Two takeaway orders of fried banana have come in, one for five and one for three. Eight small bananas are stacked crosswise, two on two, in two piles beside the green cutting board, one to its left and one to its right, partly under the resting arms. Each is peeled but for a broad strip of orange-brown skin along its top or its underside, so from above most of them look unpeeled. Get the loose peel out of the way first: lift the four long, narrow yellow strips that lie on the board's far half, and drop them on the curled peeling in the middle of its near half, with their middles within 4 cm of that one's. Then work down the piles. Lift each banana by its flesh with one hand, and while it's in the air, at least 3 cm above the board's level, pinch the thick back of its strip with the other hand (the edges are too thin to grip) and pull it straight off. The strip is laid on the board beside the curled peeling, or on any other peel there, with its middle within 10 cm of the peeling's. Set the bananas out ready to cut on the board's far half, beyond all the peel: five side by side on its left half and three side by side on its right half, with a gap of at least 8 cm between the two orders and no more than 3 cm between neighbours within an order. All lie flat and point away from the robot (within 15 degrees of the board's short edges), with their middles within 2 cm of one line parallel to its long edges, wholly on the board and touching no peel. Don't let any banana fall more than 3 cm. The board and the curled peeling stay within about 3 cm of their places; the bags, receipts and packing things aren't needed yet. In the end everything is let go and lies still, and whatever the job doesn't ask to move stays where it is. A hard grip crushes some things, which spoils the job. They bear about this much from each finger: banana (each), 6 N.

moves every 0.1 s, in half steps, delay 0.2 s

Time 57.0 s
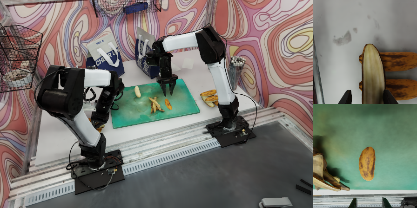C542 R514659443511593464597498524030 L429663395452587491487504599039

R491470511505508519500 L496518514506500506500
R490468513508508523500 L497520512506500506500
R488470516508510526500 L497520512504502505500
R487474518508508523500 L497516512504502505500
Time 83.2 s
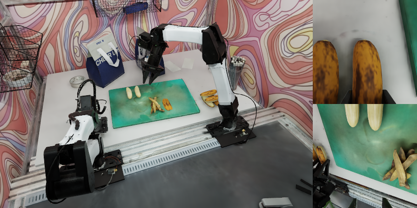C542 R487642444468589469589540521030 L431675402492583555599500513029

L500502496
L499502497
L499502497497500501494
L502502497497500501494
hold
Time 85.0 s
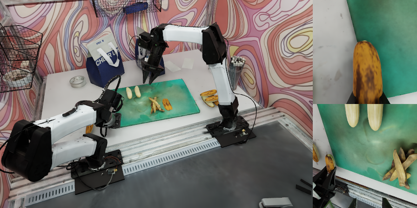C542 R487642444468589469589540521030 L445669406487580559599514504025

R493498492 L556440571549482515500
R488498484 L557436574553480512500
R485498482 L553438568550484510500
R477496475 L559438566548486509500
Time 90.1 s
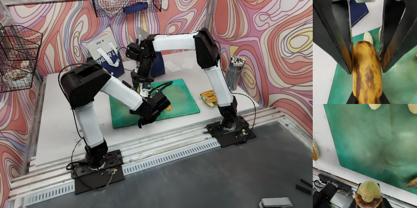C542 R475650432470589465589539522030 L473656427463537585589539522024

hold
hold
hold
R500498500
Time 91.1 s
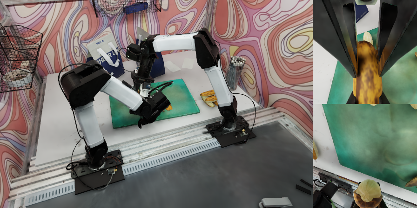C542 R476650431470588464589539522021 L473657427463537585589539522024

hold
R500496500502500501493
R499496502502500501493
hold
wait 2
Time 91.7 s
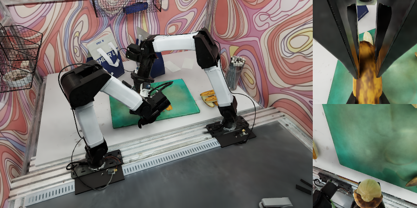C542 R475650431470588464589539522017 L473657427463537585589539522024

hold
R502492501
R505488499
R508478498
R513470498
R518450517
R521430540
R533424558501500498500
R547442571501500494500
R569494553498498483500 L491504511492500493500
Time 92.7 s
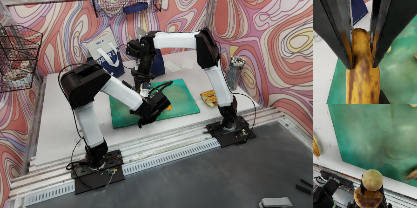C542 R477639436468589467589541522017 L473656427463536586589539522024

R587540529496496470500 L483506522488498489500
R599564516498494464500 L477504533484496484500
R576548509500494472500 L484496528491498483500
R573530517504496477500 L488492532490500478500
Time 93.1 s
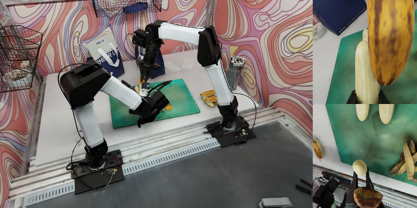C542 R486642441476591466592532521017 L471659429462542583590539521024

R578520522507496481500 L488492541487500474500
R594526522507498476500 L477494552484496472500
R574518520506498482500 L491488543491498476500
R568524514507496481500 L497484549488502472500
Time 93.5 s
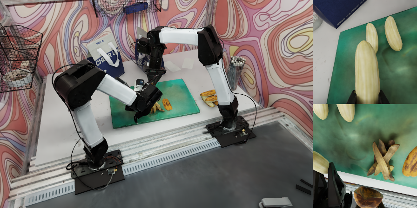C542 R498649443489594467596519521017 L464661434463554576592533521024

R568536509506496478500 L492484553486502469500
R570540506507496476500 L483484557486498469500
R558550503507498476500 L479486564481498466500
R540554498508498479500 L478490570475500463500
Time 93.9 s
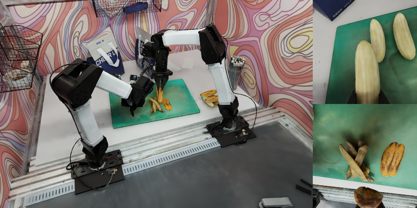C542 R507656443500594467597508522017 L460661441467565569595524522024

R527538497508498486500 L487492555482502471500
R516520500505500491500 L485502554479504469500
R508504502 L485506549474504469500
R508498502 L488500549479504472500
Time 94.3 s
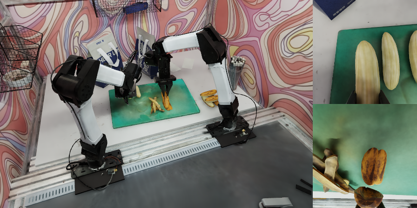C542 R510661443506595470597502524017 L455662449475576560596513524024

R511498502 L488506544486502476500
R511498502 L500518528489504480500
R510498499 L500526528489504482500
R510496499 L499516530495502485500
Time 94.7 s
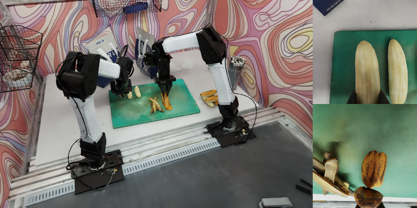C542 R510662443506595471597501524017 L451666454483585550597505524024

R508496498 L500504528502502489500
R508496498 L506498526507502492500
R506496497 L506498526508502493500
R504498498 L506502526510502494500
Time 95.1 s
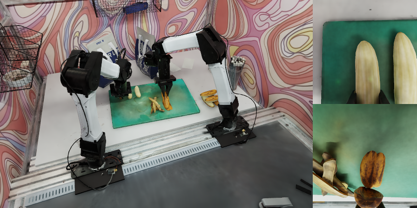C542 R511662443507595471597500524017 L451670454485587546597504524024

L502504524510500494500
L501508522507500495500
L499510518507500495500
L500506516506500497500
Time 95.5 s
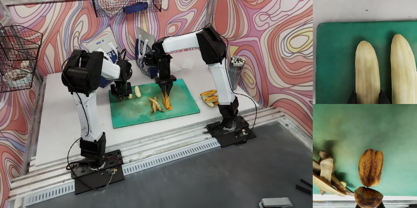C542 R511661443507595470597500523017 L451671456487587548597502523024

L499504513505500496500
L498502511
L498502508
L498502508
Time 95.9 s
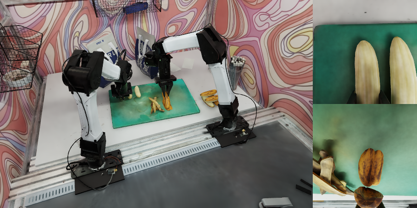C542 R511661443507595470597500523017 L452671456487586549597501524024

L498502508
L498502508
L500502504
hold
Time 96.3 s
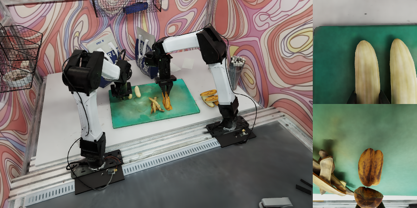C542 R511661443507595470597500523017 L451672457488586550597500524024

hold
hold
R499500502500500500515 L500502500500500500511
R499500502500500500515 L500502500500500500511
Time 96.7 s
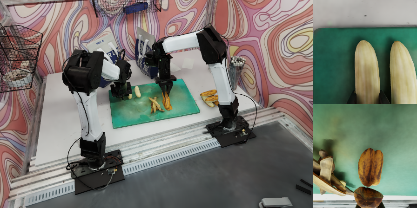C542 R511661443507595470597500523019 L451672457488586550597500524026

R499500502500500500509 L500500500500500500507
hold
L499496502
L499494502
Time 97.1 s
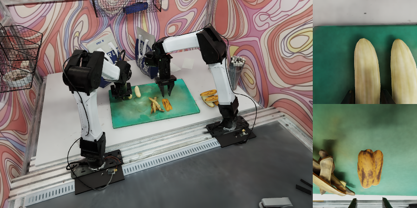C542 R511661443507595470597500523031 L451672457488586549597500523035

R500478500 L502476501
R500458500 L504456500
R497444501 L507432500
R497442501 L510406503
R485452498499500509500 L510392494507500500500
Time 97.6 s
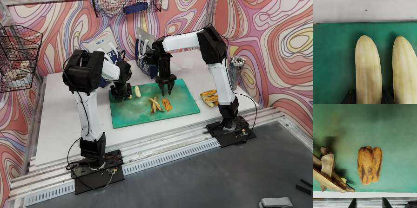C542 R511656443507595470597500523031 L451670456488587548597501523035

R469460498499500518500 L507394481
R447464500498502527500 L488428449499500502505
R428460500498502536500 L474458429497502501505
R433466500497502533500 L472480436
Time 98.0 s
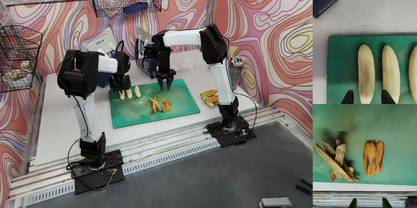C542 R507651444501596471597506523031 L451657454489585551597499523038

R430468501499502534500 L468496428493504500500
R428470500499500534500 L464496431493504500500
R423468502500500537500 L456496419493506500500
R420468502499500538500 L456492417496508500500
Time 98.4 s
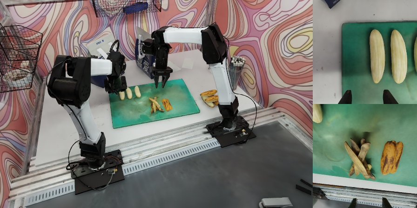C542 R501648444490595470596517521031 L446657445489587548597500523039

R420470502499500538500 L457492418496508500500
R422470503499500538500 L460496417494510499500
R436476502499500530500 L463498416492510498500
R452482503500500523500 L461500415492512498500
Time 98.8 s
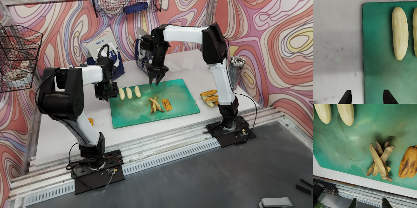C542 R492644444475592469593532520031 L437656431489588547598500522039

R465488501500500516500 L464502415491512499500
R472492500502498513500 L465502413491514499500
R475492499501498510500 L468504412491514499500
R477492500501498510500 L471504419492514498500
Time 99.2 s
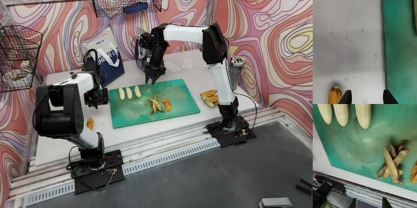C542 R490643445471591469591536519031 L428656419489589545598501521039

R478494501501498510500 L484506435492514498500
R485496503500498507500 L493506448492516498500
R492498502 L498506455493516496500
R497500501 L494504458493512496500
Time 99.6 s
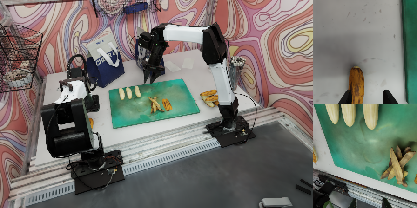C542 R487642445468590469590539520031 L423656410490589543598502519039

L499502462495510497500
R500504500 L504502470496510495500
R500506500 L506502473498510496500
R500504500 L505502475498508496500
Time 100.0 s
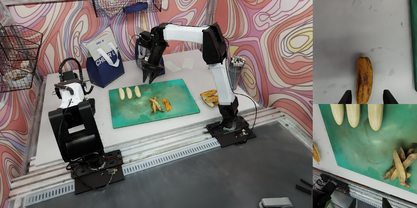C542 R487641445467589470589540520031 L420657405491591541599502517039

R503506499 L504500477498508496500
R503506499 L503500479499508497500
R503506499 L504500481499506497500
R501506498 L510500487500506496500
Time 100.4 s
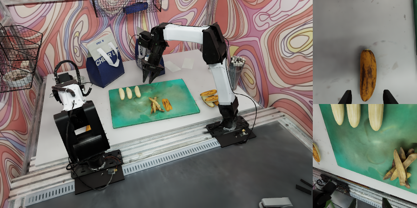C542 R487641445467589470589540520031 L418657402492591540599502516039

R503506499 L512500491500506496500
R501506498 L513500494500506496500
R503506499 L512500495
R502506501 L512498495
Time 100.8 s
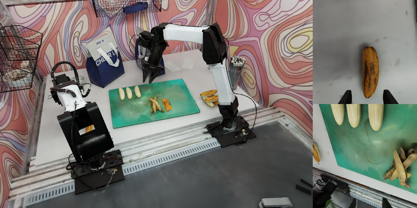C542 R487641445467589470589540520031 L418657401492591540599502514039

R503504499 L512498495
R503504499 L509498496
L506500497
hold
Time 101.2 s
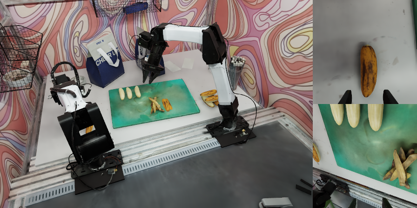C542 R487641445467589469589540520031 L419657400494591541599501513039

hold
hold
hold
hold
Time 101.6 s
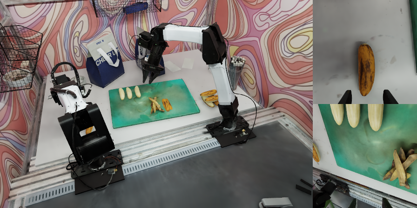C542 R487642445467589469589540520031 L420657400495591541599500512039

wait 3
L498512503511498502500
L500524504521498503500
L499542506532500505500
L497546517540502507500
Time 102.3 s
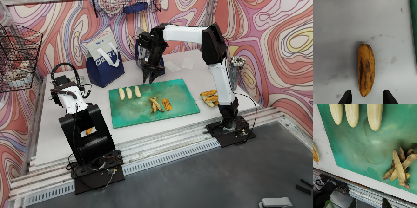C542 R487642445467589469589540520031 L420660399494590543599500514039

L493528524534504508500
L494518527524506507500
L491508527519506507500
L491514520513504505500
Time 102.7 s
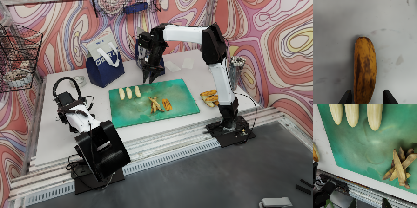C542 R487642445468589469590540520031 L421668398493583555599499514039

L492512514509502505500
L492508514509502505500
L492506514509502505500
L493510512507502504500
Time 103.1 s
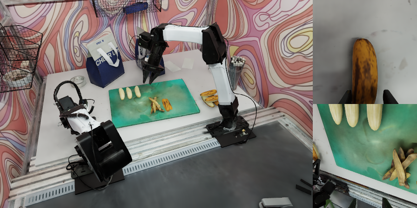C542 R487642445468589469590540520031 L420672399493582557599499514039

L494508510505500503500
L494508510505500503500
L494510510
L495508509
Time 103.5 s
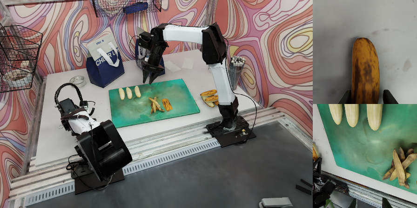C542 R487642445468589469590540520031 L420674399492582557599500514039

L495502509
L495496509
L496496507
L496496507
